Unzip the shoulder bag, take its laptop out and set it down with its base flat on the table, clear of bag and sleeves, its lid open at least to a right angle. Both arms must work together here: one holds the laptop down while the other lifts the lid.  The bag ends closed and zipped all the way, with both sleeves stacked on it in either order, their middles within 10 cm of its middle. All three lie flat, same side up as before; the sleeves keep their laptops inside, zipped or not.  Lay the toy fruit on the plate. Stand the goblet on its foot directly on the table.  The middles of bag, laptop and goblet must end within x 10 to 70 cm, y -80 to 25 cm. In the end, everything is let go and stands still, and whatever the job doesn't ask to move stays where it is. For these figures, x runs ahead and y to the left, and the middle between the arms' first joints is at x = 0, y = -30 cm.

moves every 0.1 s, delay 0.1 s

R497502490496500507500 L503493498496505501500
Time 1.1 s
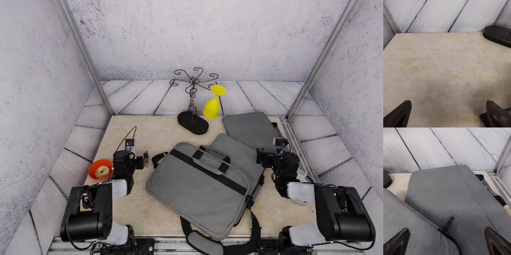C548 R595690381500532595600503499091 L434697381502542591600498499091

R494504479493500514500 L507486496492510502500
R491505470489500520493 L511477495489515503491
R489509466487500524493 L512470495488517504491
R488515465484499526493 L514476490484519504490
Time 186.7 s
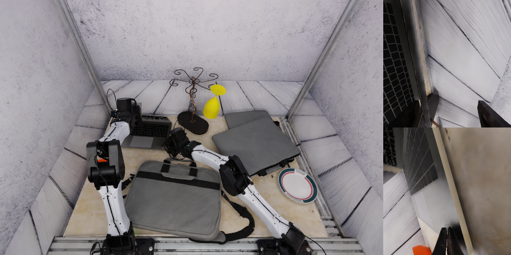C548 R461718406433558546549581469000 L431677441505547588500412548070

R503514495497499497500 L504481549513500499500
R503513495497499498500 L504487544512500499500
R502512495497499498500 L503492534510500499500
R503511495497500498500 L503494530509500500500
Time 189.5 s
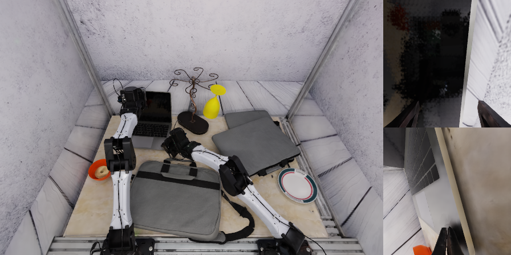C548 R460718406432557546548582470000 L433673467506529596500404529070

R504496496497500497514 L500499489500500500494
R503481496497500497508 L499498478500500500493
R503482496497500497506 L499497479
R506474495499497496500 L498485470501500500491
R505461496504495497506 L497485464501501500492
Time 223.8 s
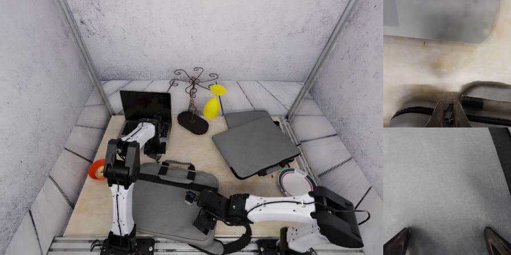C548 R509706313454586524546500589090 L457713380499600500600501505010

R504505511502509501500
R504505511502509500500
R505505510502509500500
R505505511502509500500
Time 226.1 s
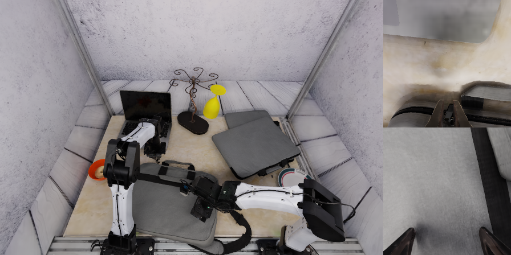C548 R506705323462590521541496591078 L457713380499600499600501505010

R451452541506495523492
R455452536506497523495
R455451541506497523500
R462452532506498521500
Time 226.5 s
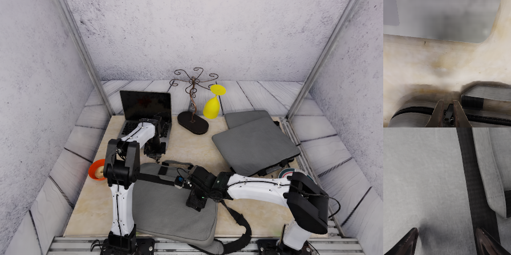C548 R500705330456588518534498594070 L457713380499600499600501505010

R458455539506498522495
R460459543506499522495
R460460545506500522500
R462459542507500521500
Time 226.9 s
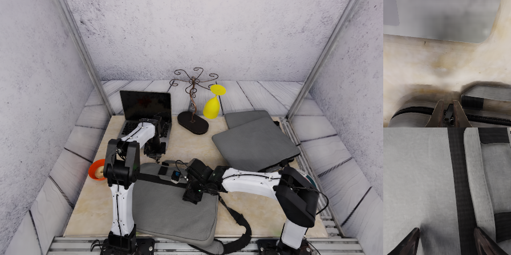C548 R494707337451586514528501596066 L457713380499600500600501505010

R464455539508501521500
R468459537509503519495
R472463535509505518495
R475465533509507516500
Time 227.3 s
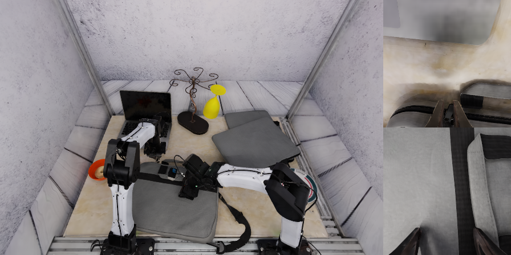C548 R489707340446583510523503597062 L457713381499600500600501505010

R478468532508507515500 L500500498
R479471532507508514500 L500500498
R480473532507508513500 L500500498
R482476532507508512500 L500500498
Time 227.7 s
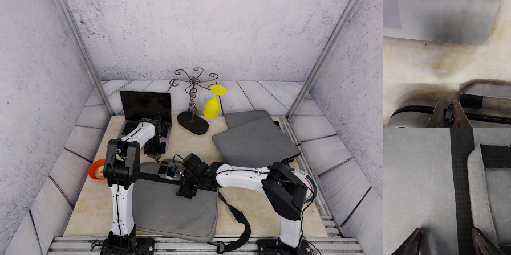C548 R487707341443581511522503598060 L457713381498600500600502505010

R485476530506509511500 L500500498
R487476529506509510500 L500500497
R489476529506509510500 L500500497
R490476528506509509500 L500501497
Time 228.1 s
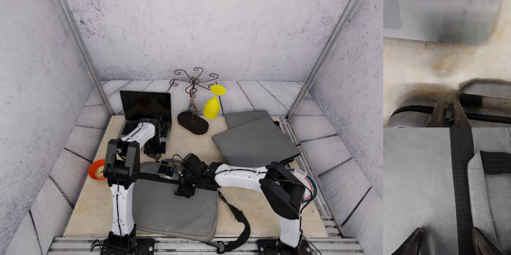C548 R485707341441580511521503598060 L457713381498600501600502505010

R490476528506509509500 L500500498
R491476528506509509500 L500501497
R491476528505509509500 L500501498
R491476528505509509500 L500501498
R491476527505509509500 L500500498
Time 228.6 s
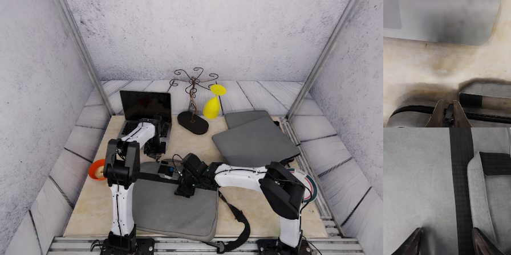C548 R485707342440580511521502598060 L457713381498600501600502505010

R491476526505509508500 L500501498
R492477524506508508500 L501501498
R492478519506506507500 L501500497
R492479514505504506500 L501500497
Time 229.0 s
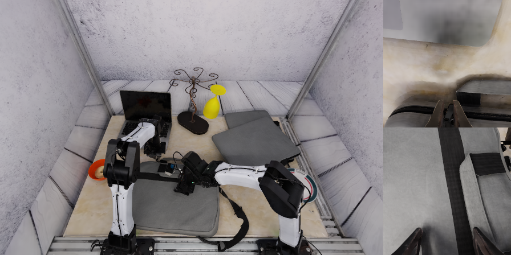C548 R485706345440578514526503597060 L456713381498600501600502505010

R492481510505502506500 L501500497
R493482507504501505500 L501500497
R495486505504500504500 L501500497
R498490502502500502500 L501500497
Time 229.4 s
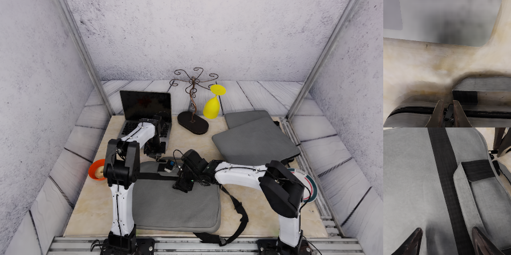C548 R483704348438576518529501596060 L456713381498600501600502505010

R499491501 L501500497
R500493500 L501500497
R500497492499497500500
R499505482496494499500 L501500503
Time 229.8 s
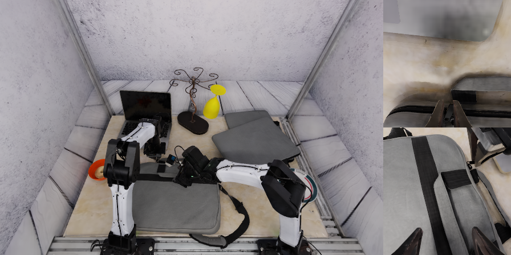C548 R483699354437573526534496594060 L456713380498600498600502505010

R499510481495494498500 L501500503
R499511481494495498500 L501500504
R500511483495495497500 L501500504
R502511487496497497500 L501500504
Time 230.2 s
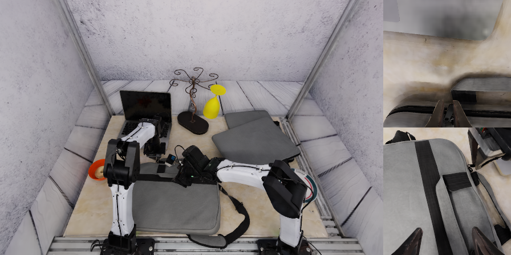C548 R482699351435573523531497595060 L456713380498600498600502505010

R504509493497498498500 L501500503
R504508497 L500500504
R503505499 L500500503
R501503501 L500500503
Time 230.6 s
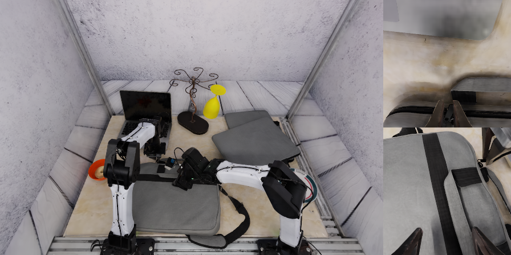C548 R483701349436574520529500596060 L457713380498600498600502505010

R501501502 L500501503
R501501502 L500501503
R501501502 L500500503
R500501502 L500500503
R500501502 L500500503
L500500503
L500500502
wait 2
R498499509500494500500
R497497516500489500500
R496496518500487500500
R496501514500489500500
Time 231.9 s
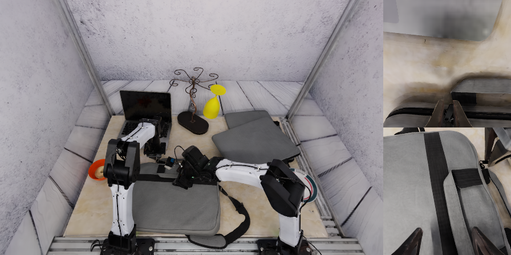C548 R483700353435574517523499597060 L457714380498600499600502505010

R496507504499491499500
R496511499498493499500
R495511497498495499500
R495508499499496500500
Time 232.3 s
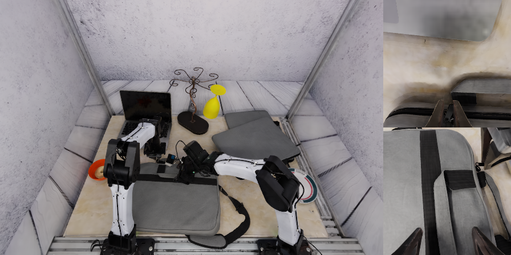C548 R483703355435575513518499598060 L457714380498600499600502505010

R494506500
R494506501
R494506501
R494504501
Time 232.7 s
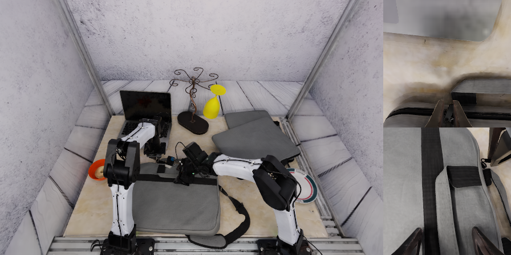C548 R483705355435575511516499599060 L457714380498600499600502505010

R495502501
R496501501499499501460
R496502500499499501460
R497502500499499501470
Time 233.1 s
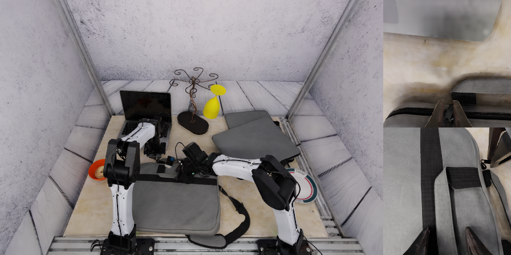C548 R482706355435575512516499599033 L457714380498600499600502505010

R497502499499499501490
R497502499499500500491
R498502501499502500492
R499501501499502500493
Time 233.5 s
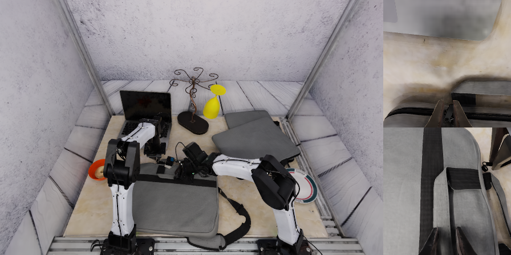C548 R482706355434574510514499599020 L457714380499600498600502505010

R499502501499502500493
R499501501
R499501501
R499501501
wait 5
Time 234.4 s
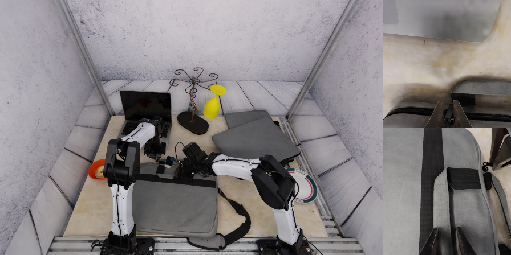C548 R481706355433574510514499599019 L457714380498600499600502505010

hold
hold
hold
R498500503500498499490 L498501501
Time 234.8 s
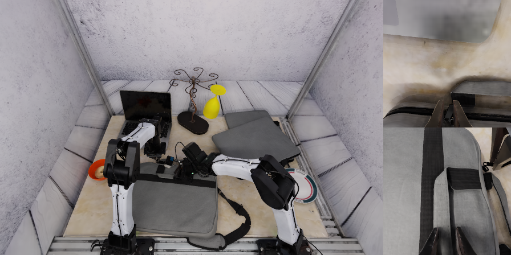C548 R481706355433574510515500599019 L457714380498600499600502505010

R496498505500495499490 L495501502500498500491
R494496507501493499504 L494501502
R494495507502491500500 L493502502499497500491
R496496508502490500500 L496502500
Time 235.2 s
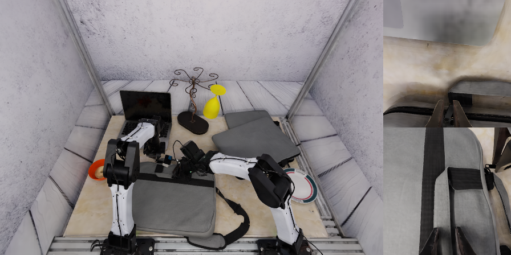C548 R479706356434574507513502599019 L456714381498600500600502506010

R496497507503489500500 L499502500
R498497505503489500500 L501502499
R499498505503489500500 L502502499
R498499506504489501500 L502502499
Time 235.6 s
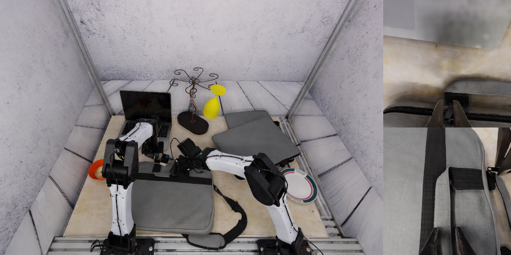C548 R476706357434575503508503600019 L454714381498600501600502508010

R498500506504490501500 L502502499
R500500505504491501500 L502502499
R502499504504493501500 L502502498
R503500503504494500500 L502503498
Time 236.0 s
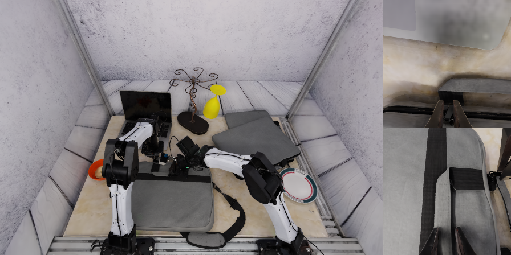C548 R475706358433574500504503600019 L454713382498600501600502509010

R503500502504494500500 L502504498
R503500502504494500500 L502504498
R503500502504494500500 L501503498
R503500501503495500500 L501502497
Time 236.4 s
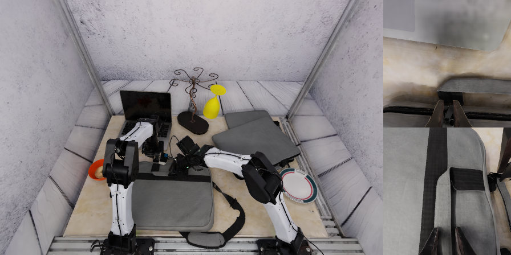C548 R475706359433574500502503600019 L454714382498600500600502509010

R503499501503496500500 L501501497
R503500500502496500500 L501501496
R502500499502497500500 L501501496
R502500499 L501501496
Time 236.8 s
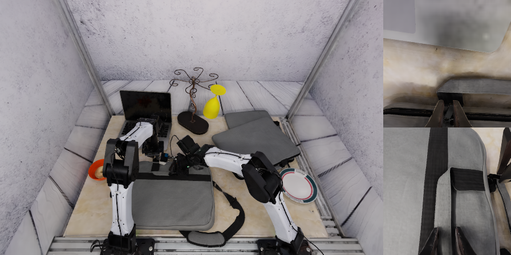C548 R475706359433574499500501600019 L454714382498600501600502509010

R502500498 L501501496
R501500498 L501501496
R501500498 L501501496
R501500498 L501501496
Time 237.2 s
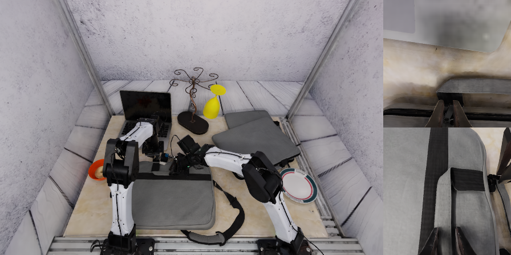C548 R475706360432574499499500600019 L454714382498600501600502509010

R501500498 L501501496
R501500498 L501501497
R501500498499500499538 L501501497
R501500498499500499538 L500501497
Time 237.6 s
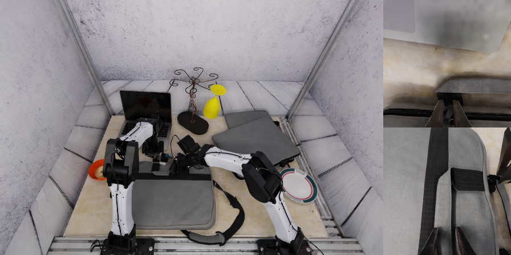C548 R475706359433574499497498600032 L454714382498600500600502509010

R500499499498502499524 L500501498
R500499499497503500500 L497501500
R499498500497504500500 L496501501
R499498500497503500500 L496501501
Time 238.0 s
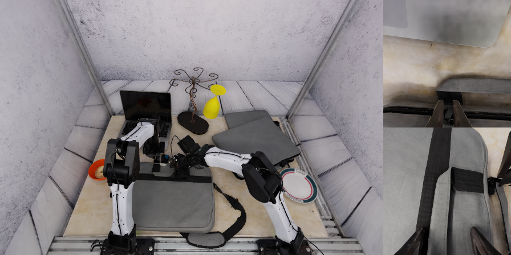C548 R476706359433574499495498600056 L455714381498600499600502508010

R502486500498503500500 L498501501
R506475501
R509463501
R512452502
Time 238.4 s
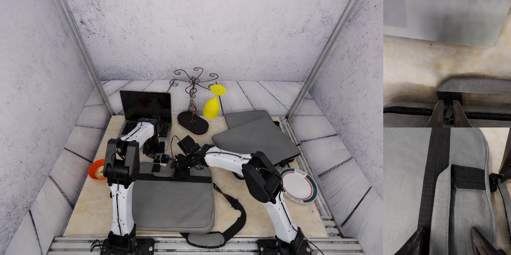C548 R477707358435576497497502600056 L455714381498600499600502508010

R518441505503501504500
R524436506504500505500
R528445492503501504505
R529458478502501502505
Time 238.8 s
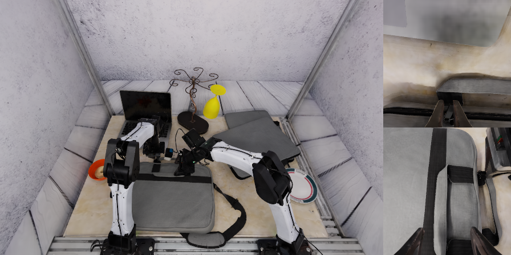C548 R485693360435576501502501600058 L455714381498600499600502508010

R520475475
R516486470501501500507
R513492466501504500507
R514494459501505499505
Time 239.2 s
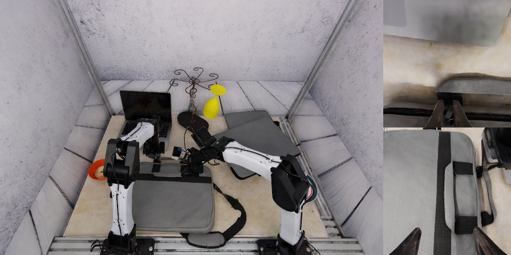C548 R492689353436577501503502600065 L455714381498600499600502508010

R512487461503506501508
R510483466505508503508
R510486470505508503500
R508492469504514501506
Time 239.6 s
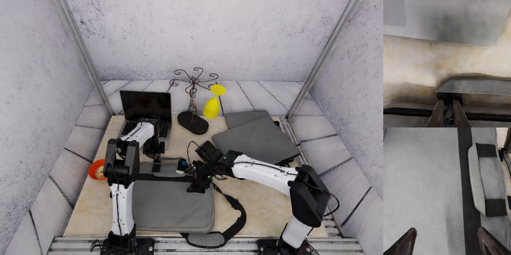C548 R499691336440580503508503600075 L455714381498600499600502508010

R506496468503519499505
R502496478502517499500
R502498481502520499505
R503500482502523498505
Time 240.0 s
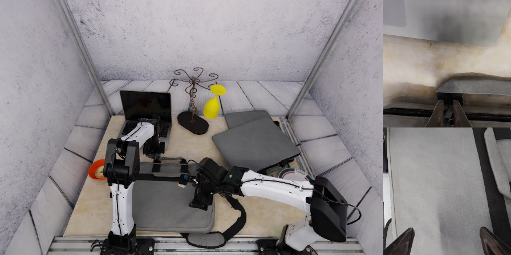C548 R501692326444583509519502598081 L455714381499600499600502508010

R506505474501526497508
R505503472501525497505
R505500482502523499500
R506504494502518500500
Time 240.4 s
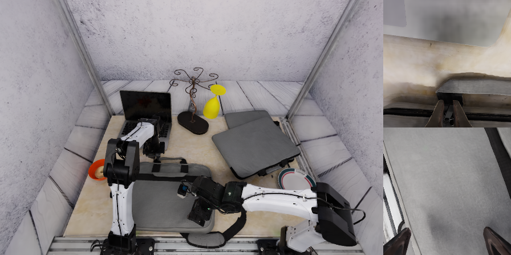C548 R502696315453586518537501593089 L455714381499600499600502508010

R505507500502513501500
R503507502502509502500
R497501502503506503500
R494500502503503504500
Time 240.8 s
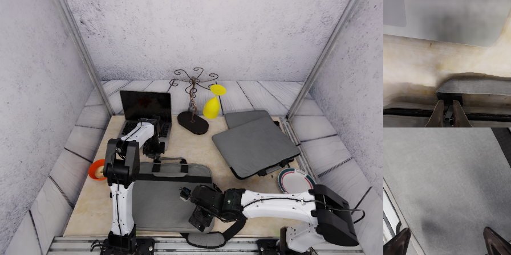C548 R506701313458588523548499588089 L455714381499600499600502508010

R493501502503502504500
R494504502502501503500
R495506502502501503500
R494506502502501503500
